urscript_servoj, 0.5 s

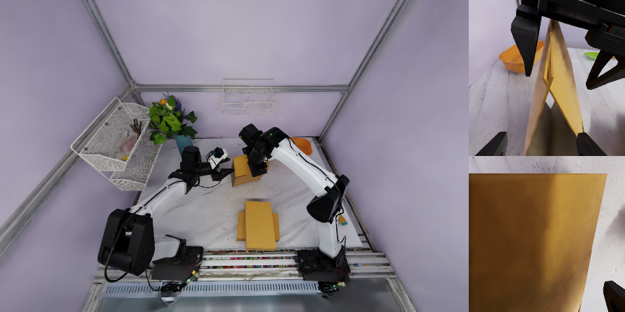R joints 44 120 129 -81 7 111, 344 3 217, 30 12 -95, -88 -35 -32, 86. L joints -12 77 46 5 51 26, 329 105 228, 40 -88 -27, -92 -39 -6, 58. Camera -81 70 798, 63 2 -78, 4 -100 1
servoj([0.7718, 2.1002, 2.2532, -1.4151, 0.1233, 1.9382]) # right
rq_move(7) # right
servoj([-0.2089, 1.3382, 0.8042, 0.0818, 0.8911, 0.4492]) # left
rq_move(87) # left

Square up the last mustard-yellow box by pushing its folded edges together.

servoj([0.7658, 2.0631, 2.1667, -1.3843, 0.1074, 1.9288]) # right
rq_move(6) # right
servoj([-0.1973, 1.3344, 0.4280, 0.6145, 0.9377, 0.4795]) # left
rq_move(105) # left
